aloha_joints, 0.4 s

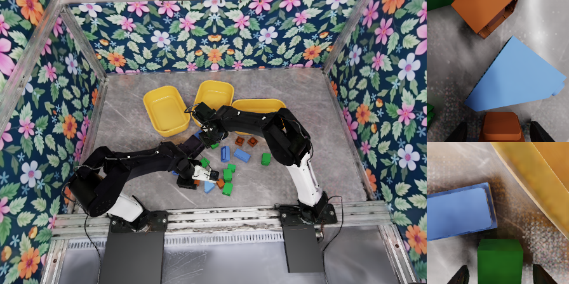R joints 48 125 92 -41 4 16, 327 35 21, 22 14 -97, 53 -85 0, 56. L joints -45 85 39 -34 13 58, 148 103 20, -6 -25 -97, -97 25 -1, 56. Camera -156 36 896, 48 -1 -88, -4 -100 -1
[-0.781, 1.481, 0.675, -0.602, 0.223, 1.010, 0.61, 0.845, 2.188, 1.602, -0.717, 0.074, 0.272, 0.61]

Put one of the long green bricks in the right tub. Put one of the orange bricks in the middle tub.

[-0.785, 1.483, 0.672, -0.598, 0.224, 1.011, 0.57, 0.845, 2.188, 1.602, -0.718, 0.074, 0.277, 0.57]
